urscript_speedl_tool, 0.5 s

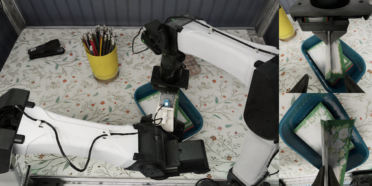R 78 561 389, 0 100 -1, 98 -1 -19, 5. L 55 543 290, 13 50 85, 99 3 -17, 59. Camera 704, -1 82 58, 100 2 0

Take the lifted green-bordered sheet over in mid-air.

speedl(in_tool([0.000, 0.000, -0.001, 0.00, 0.00, 0.00]), a=5) # right
rq_move(255) # right
speedl(in_tool([0.000, -0.002, 0.036, 0.00, -0.01, 0.01]), a=5) # left
rq_move(88) # left
